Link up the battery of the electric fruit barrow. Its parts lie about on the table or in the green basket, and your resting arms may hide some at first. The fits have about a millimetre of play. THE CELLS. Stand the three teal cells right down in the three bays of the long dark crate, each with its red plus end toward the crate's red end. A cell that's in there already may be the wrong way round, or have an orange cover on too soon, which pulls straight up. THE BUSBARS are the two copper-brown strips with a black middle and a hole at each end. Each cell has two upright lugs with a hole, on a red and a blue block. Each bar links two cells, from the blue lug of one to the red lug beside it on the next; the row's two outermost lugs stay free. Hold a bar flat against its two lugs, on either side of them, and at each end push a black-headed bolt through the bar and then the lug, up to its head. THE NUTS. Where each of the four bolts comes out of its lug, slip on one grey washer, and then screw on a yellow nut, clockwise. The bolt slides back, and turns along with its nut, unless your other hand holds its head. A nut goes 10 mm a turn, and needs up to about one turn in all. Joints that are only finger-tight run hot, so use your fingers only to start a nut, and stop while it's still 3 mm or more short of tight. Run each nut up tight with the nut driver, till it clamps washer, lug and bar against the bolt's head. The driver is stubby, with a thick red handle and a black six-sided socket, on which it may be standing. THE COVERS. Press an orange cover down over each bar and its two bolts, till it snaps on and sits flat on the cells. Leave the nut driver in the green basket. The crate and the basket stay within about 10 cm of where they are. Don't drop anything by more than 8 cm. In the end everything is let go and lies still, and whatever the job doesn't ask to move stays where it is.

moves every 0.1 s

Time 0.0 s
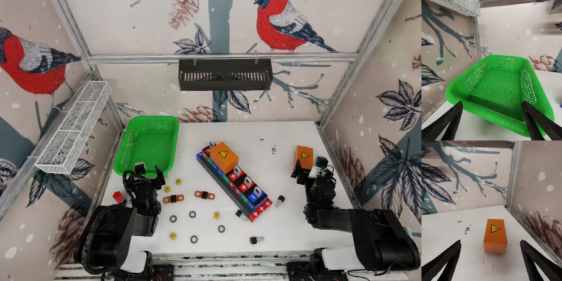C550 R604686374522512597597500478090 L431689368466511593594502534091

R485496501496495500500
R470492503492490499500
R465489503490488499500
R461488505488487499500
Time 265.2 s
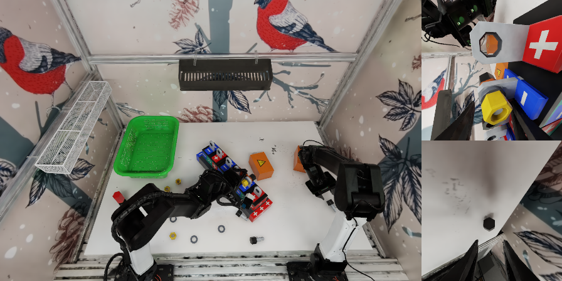C550 R624710347557578473582450527036 L535689360576526559478596485054

L506501507
L507502506
L505502505
L503502503
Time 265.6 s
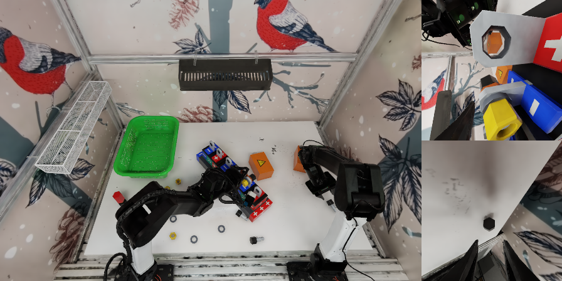C550 R624710347557578473582450527036 L537689362576526559479597485054

L502502501
L501502501
L501503500
L501502500
L501502500
L501502500
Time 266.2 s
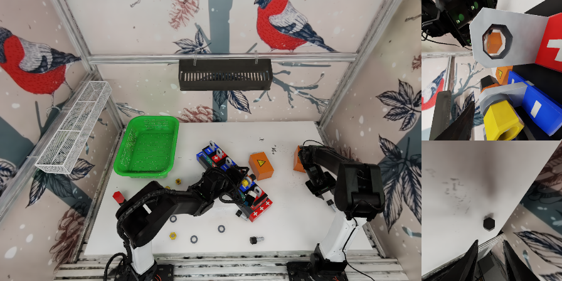C550 R624710347557578473582450527036 L537689363576526559479596484054

L501502500
L500502500
L500502500
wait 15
L498501500502500497500
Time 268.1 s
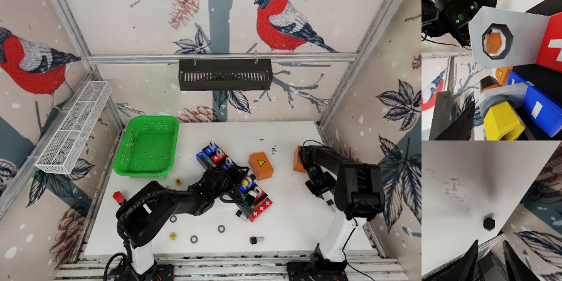C550 R624710347557578473582450527036 L537689363576526559478596485054

L496500500505500493500
L495500500507500490494
L493500499508500488494
L494500498507501488492
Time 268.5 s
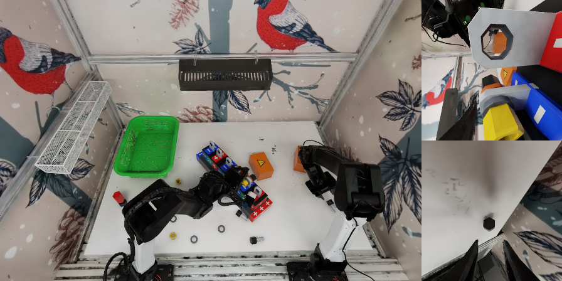C550 R624710347557578473582450527036 L537688363578514561487599493047

L494500497507501488495
L494501497505501490493
L494501497504501492500
L495502498501501495494
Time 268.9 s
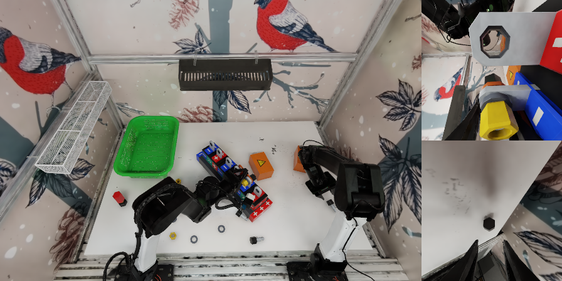C550 R624710347557578473582450527036 L537687362580502561497600501038

L495502499500500497500
L496502499
L496502499
L496502499
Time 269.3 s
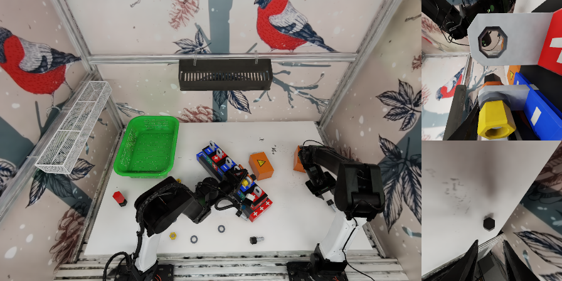C550 R624710347557578473582450527036 L536688362580501560498600502035

L496502499
L497502500498500499495
L498501500498500499495
hold
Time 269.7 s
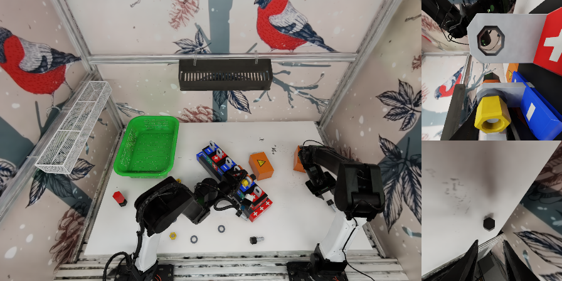C550 R624710347557578473582450527036 L536688362580501561499600500032

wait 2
L499499500
L498499499
L497499498
L497499498
L497499498
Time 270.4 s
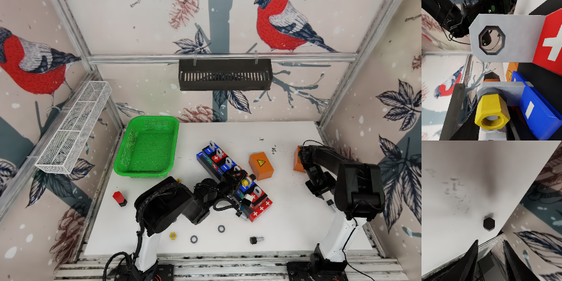C550 R624710347557578473582450527036 L535688362580501561500600499032

L497499498
L498499498501500501469
L498499499501500501469
L499499499501500502470
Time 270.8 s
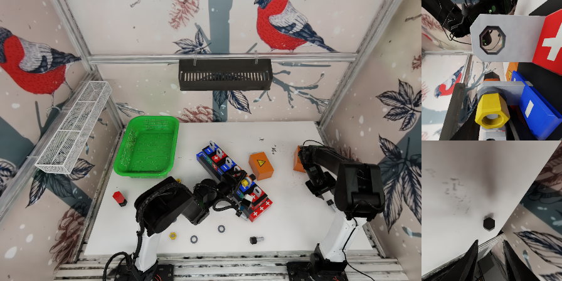C550 R624710347557578473582450527036 L535688361580500561500600499031

L499499499501500502470
L499499499501500502470
hold
hold
hold
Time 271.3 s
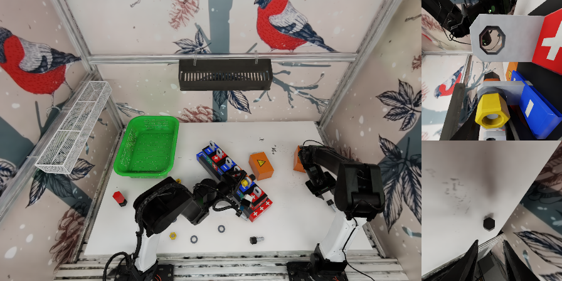C550 R624710347557578473582450527036 L535688361580501561500600499031

hold
hold
hold
hold
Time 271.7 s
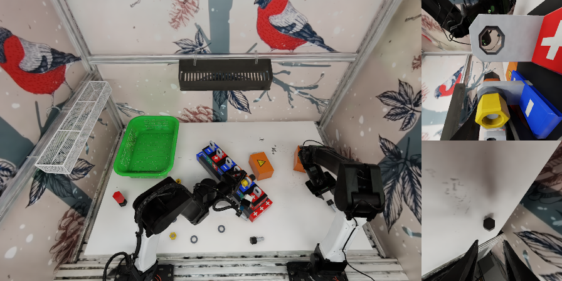C550 R624710347557578473582450527036 L535688361580501561499600499031

R502488499496500507510
R504477498492499513510
R506480497490498520506
R505491492487496523500
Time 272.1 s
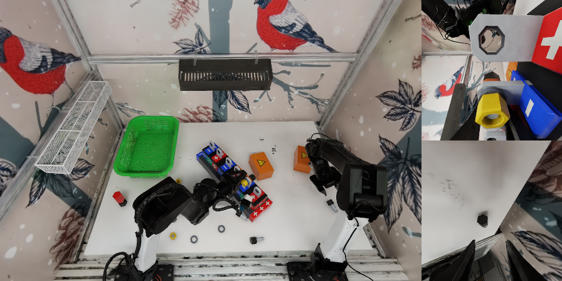C550 R627705349549582471587458527046 L535688361580501561499600499031

R501505487485494525500
R498511489486493524500
R496512492489494522500
R496510494493494520500
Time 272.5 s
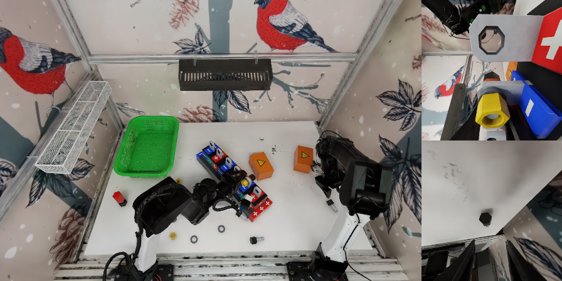C550 R628707347533587463592479534046 L535688361580501561499600499031

R497508495495495520500
R498508496495495520500
R498507497496496517500
R496506497497496512500
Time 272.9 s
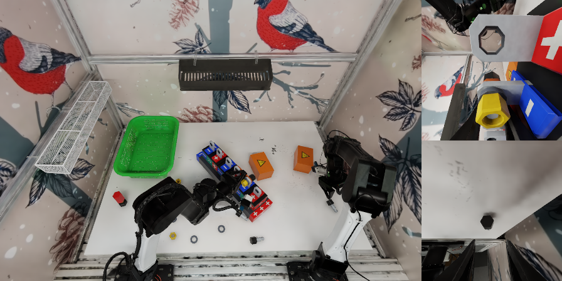C550 R630709346522589461593493537046 L535688361580501561499600499031

R494503496497497509500
R494501497498497506500
R495501497498498505500
R496501497498499504500
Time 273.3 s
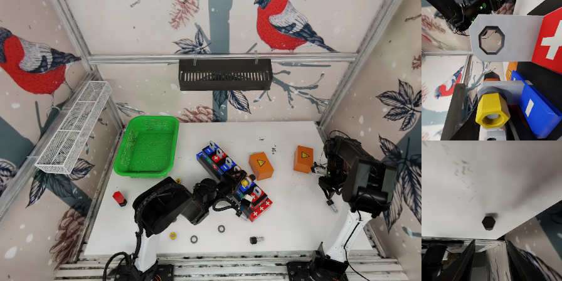C550 R629710346520590461592496539046 L535688361580501561499600499031

R496501497498499504500
R497500497498499503500
R499500498
hold
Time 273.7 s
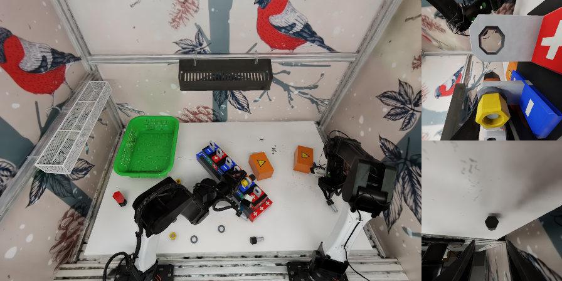C550 R628710346518590460592500540046 L535688361580501561499600499031

hold
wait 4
R501509499500502500500
R502516497
R502520497500503499500
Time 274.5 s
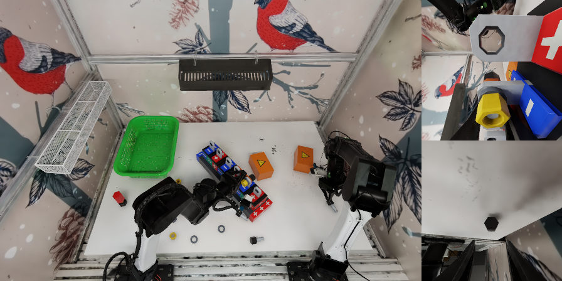C550 R629711345517589458592501539046 L535688361580501561499600500031

R502522497
R502520499
R502518499
R502513500
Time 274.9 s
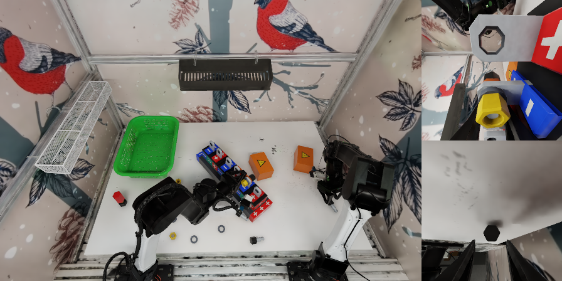C550 R629715344516589458592501538046 L535688361580501561499600500031

R501512500
R501512500
R501514498
R501515497
